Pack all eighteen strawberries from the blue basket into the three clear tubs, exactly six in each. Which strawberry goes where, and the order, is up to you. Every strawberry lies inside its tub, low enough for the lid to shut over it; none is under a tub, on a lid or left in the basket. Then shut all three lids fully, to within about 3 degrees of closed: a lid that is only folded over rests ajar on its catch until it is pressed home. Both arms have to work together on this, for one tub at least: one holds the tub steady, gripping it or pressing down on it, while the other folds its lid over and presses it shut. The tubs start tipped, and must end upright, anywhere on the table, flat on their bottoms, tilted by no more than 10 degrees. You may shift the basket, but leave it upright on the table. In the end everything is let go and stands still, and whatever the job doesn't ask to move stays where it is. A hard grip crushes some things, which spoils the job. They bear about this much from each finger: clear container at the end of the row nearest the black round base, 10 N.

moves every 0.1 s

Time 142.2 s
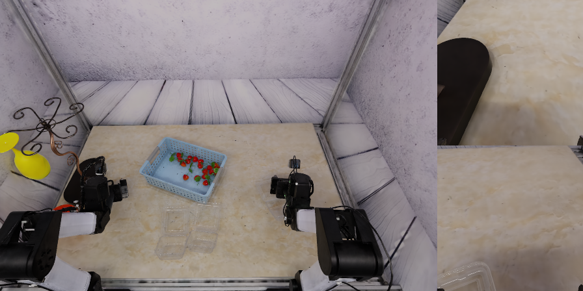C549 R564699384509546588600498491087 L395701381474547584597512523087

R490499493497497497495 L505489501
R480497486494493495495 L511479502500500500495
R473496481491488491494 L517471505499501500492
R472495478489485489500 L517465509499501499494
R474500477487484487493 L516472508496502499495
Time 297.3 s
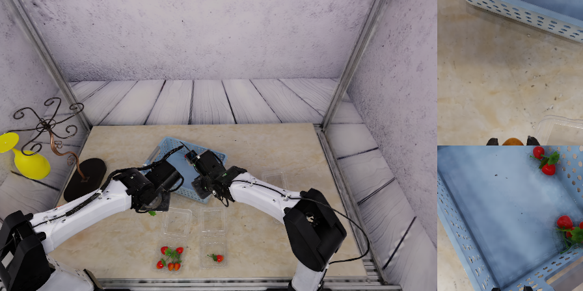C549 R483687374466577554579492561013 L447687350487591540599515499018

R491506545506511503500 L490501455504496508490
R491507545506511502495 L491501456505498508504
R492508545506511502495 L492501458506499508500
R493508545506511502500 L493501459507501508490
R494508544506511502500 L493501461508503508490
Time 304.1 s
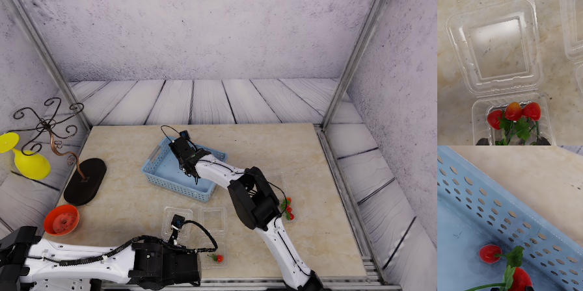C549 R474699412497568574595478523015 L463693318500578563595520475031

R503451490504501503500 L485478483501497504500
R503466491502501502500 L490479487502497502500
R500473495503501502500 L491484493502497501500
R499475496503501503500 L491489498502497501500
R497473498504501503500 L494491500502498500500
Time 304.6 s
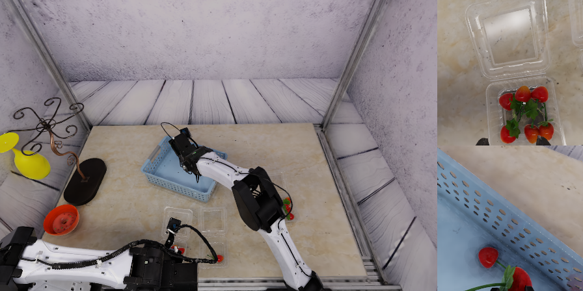C549 R476695410498569572594477524015 L460689314496578562594524477031

R497473498505501504500 L496492500
R497473499505501504500 L498492500
R498476501505501503500 L498492500
R499485502503501502500 L498492500
R500497503 L499493500
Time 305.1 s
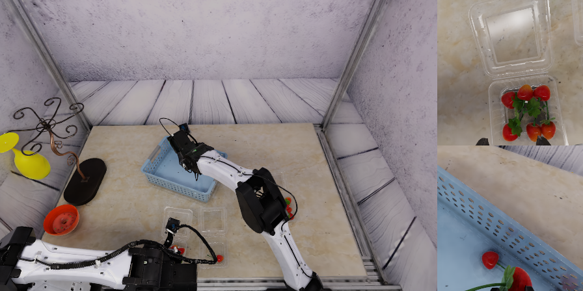C549 R475688409497566575595479522015 L460688313495578562594524477031

R499502502 L499494501
R499502502 L500497502
R499502502 L500498502
R499502502
R499502502
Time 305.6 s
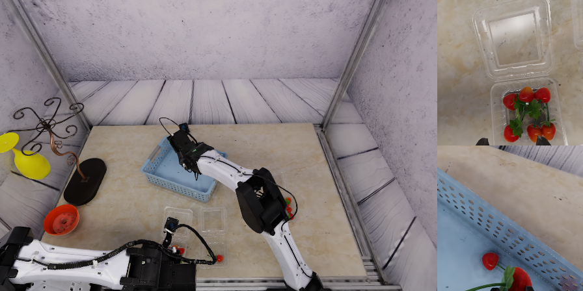C549 R475687409497566575595480522015 L460687314496577563595523478031

R499504501
R500506501
R500506500
R500506500
R513506496498500498500 L501501511498500502500
R526506492496500498500 L501501523496500504500
R537506487494500497500 L502502532492500506500
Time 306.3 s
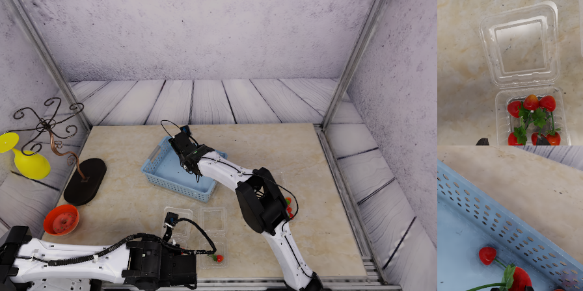C549 R478692408499568573595478522014 L459686318493577563595524481031

R543494486494500498500 L504504533488502508500
R541480486495500500500 L507508531485505508500
R538479483495499500500 L508510529483507508500
R536486477493498499500 L509511528483509506500
R536494472491497497500 L510511528483510505500
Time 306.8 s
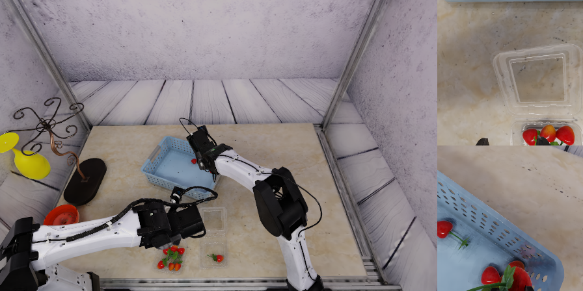C549 R494689403503572569595477520014 L458685333484584552593530479031

R535498468490496497500 L510511529484512503500
R534498466490496497500 L510511529484513502500
R532496464490496498500 L511510530485515500500
R529495462490495498500 L512510530485516498500
R527496459490495498500 L513510531487517497500
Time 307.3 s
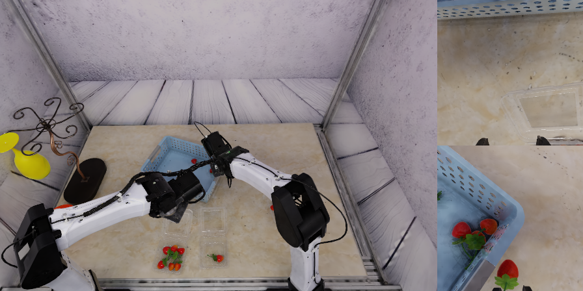C549 R506688393504579561594476524012 L458686347485591539589529466031

R525498456489494498500 L513510532488518496500
R522500454489493498500 L514510532489520495500
R500500500500500500500 L500500500500500500500
R500500500500500500500 L500500500500500500500
R498501504 L500501495
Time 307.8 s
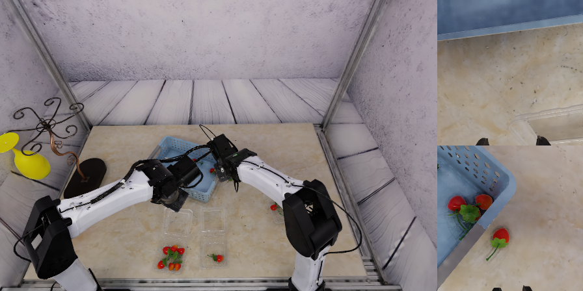C549 R510687387504581558593476527012 L458686353488593535586528457031

R504501496 L499503501
R504500495 L499503502
R503500495 L501503501
R503500495 L501503501
R504500495 L501503501
R506508495498505506514 L502502509
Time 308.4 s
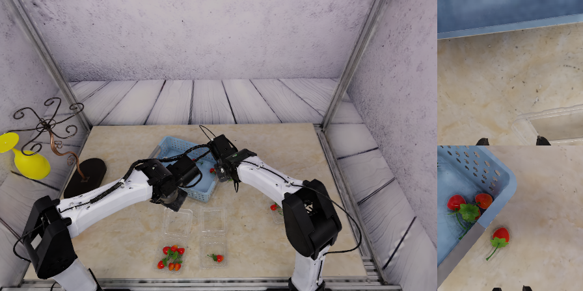C549 R510688387504582558593476527015 L458686354487593535586528458031

R507514496498509513500 L503500517
R508518498497513519500 L505500524497505497500
R506518501498515523493 L508502527495509496500
R501516503499515525500 L509505526494513495500
R497515504499515527500 L511506525494515495500
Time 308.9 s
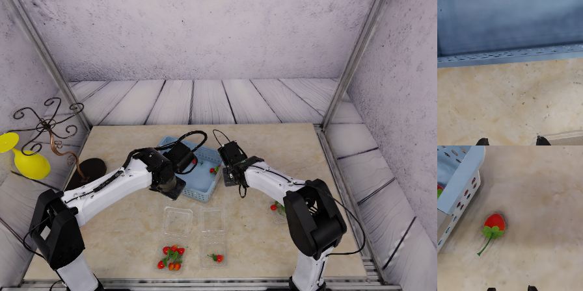C549 R516698385499585553599494511019 L456685363490594533585525454031

R493515506499515527506 L513507524495517494500
R491515507498515528506 L514507525496517493500
R487517509498514528507 L514508526496518493500
R484521510496514527500 L514508527497518493500
R482528511496510522500 L515509527498519492500
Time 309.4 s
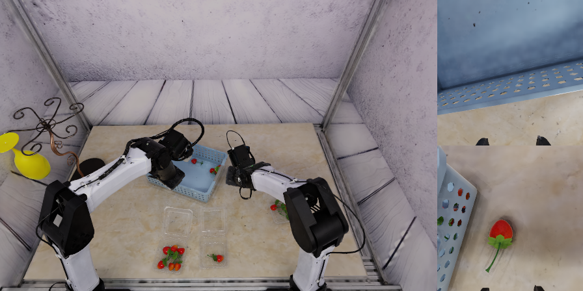C549 R515704387485584553597523490027 L457687373500596529578518440031

R481534511496507516500 L514509526499520492500
R484533509497503511500 L515509527500521492500
R486529509499501507500 L515509528502521491500
R489518506500500505500 L516509528503521491500
R492511504500500504500 L516509527503521491500
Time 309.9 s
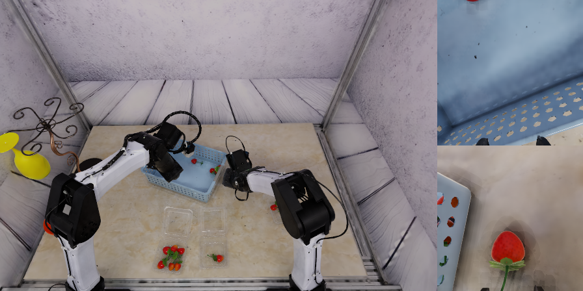C549 R511714390480583552593532484027 L457690382512595528565514425031

R494507501 L517508528504521491500
R496507500 L517508528505521491500
R496508499 L516508527506520491500
R497508498 L516508527506520491500
R497508498498498501473 L516507527507520491500
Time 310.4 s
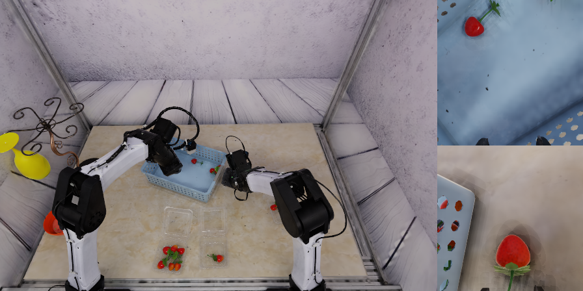C549 R511715391478583552593534484019 L458693391523593528550514414031

R498505498499499500473 L516507527507520491500
R499503499499499500490 L516507526508520492500
L516507526508520492500
R503494498 L515507525509520492500
R504487495 L515507525509520492500
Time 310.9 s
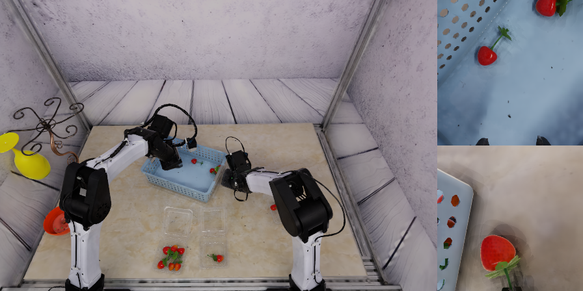C549 R510716390477583551593535485000 L459696400533590530533518407031

R507477492 L514507524509520492500
R509466489 L515507525510520492500
R511454486 L515507523508516492500
R512450485 L515507521506513493500
R512455485 L514506519505510494500
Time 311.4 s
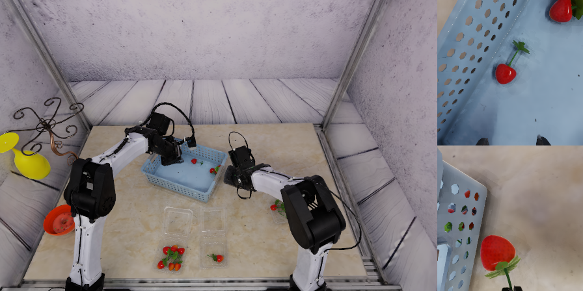C549 R512704387477583551592536484000 L460699408541586531519525405031

R510469488 L513504513503508494500
R508474489 L511503508502506495500
R506474491 L510503505501505495500
R505469494 L510503504501504495500
R504466497503499500500 L509504503500504495500
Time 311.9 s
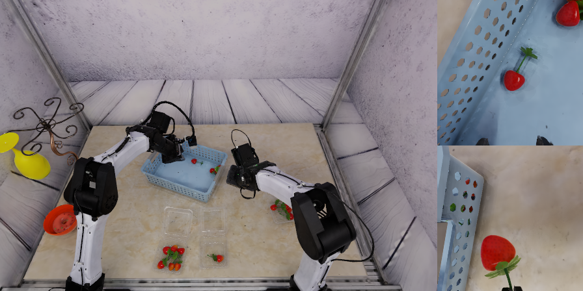C549 R515699382478585548593534483000 L461699410543585532516527405031

R503468498504499500500 L509504503500503495500
R503472498503499500500 L508504503500503496500
R504474497 L505502502500502497500
R503474498503499500500 L503499502
R503473498503499500500 L501498502
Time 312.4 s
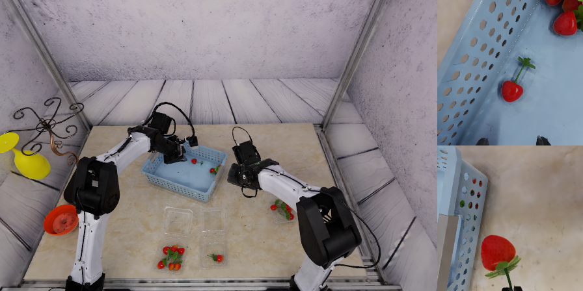C549 R515696381478585548593533483000 L463700411547583530515526405031

R503474500504500500500 L500498501
R502477501504500500500
R502480502504500500500
R502481502504500500500
R502481502504500500500
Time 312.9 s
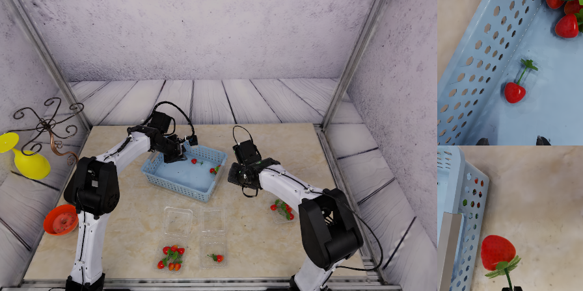C549 R515694380478585548593533483000 L464700411548583530515526405031

R502481502504500500500
R501483503504500500500 L499502499
R501488503
R502496501
R502502500
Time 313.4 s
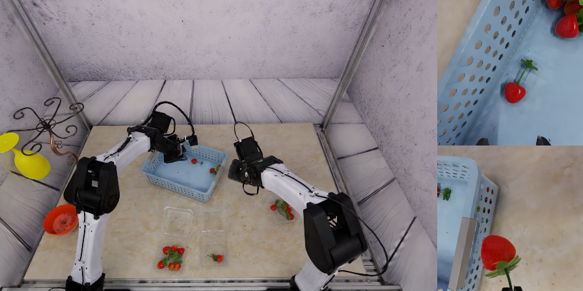C549 R516689381477583551593535485000 L464700411548583530515526405031

R501502499
hold
hold
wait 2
R497499489499497499500 L508513503502498508500
R494497479499495498500 L516523507504496515500
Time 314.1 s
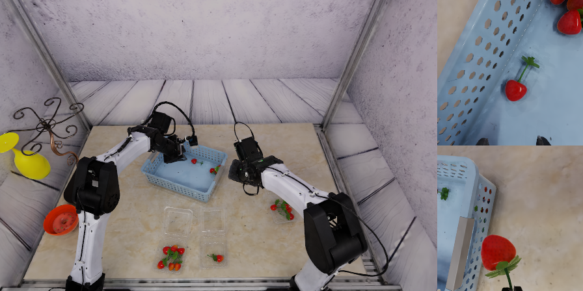C549 R516689381478583551593534485000 L463702412544584531515527405031

R493496469498491496500 L519532511505496516505
R491497463497487494500 L521534514505496513505
R492501461496484493500 L511527516505496508500
R493504461495483492500 L503519520505495504500
R494505459495482491500 L499506518505496501500
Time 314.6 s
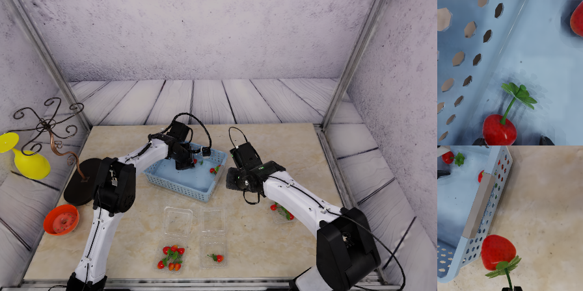C549 R512684369475584548596528501000 L470715414532589533511531406035

R492505459495481491500 L500500513504497500500
R492505458495480492500 L499500508502497500500
R493505458495480492500 L499500506502497500500
R493505458495479492500 L499500506502497500500
R492506458494479492500 L499500505
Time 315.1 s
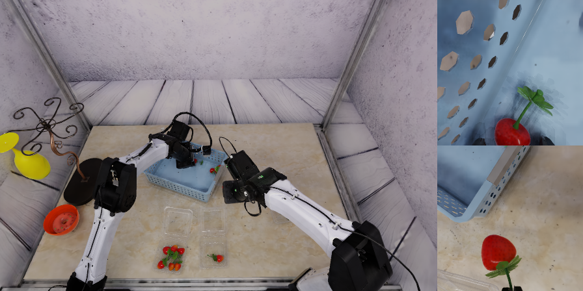C549 R508682356472587541595519523000 L470715416532588535512533406035

R492506457494478492500 L499501504501498500475
R493507457494478492500 L500501502500499500475
R493507457495478493500 L500500501500499500487
R494507458495478493500 L500498501500500500493
R494509458495477493500 L499492498500500500493
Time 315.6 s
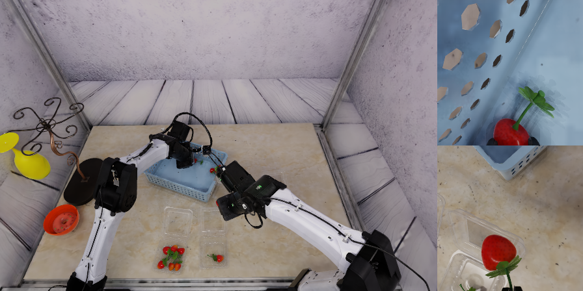C549 R505680343470590532587512548000 L470716416531588536513533407018

R494510459495477493500 L498485495500500500493
R494511460495477493500 L497475491
R495512460495478493500 L495465486
R496513463495479493500 L493451481
R497513467495482494500 L492443480
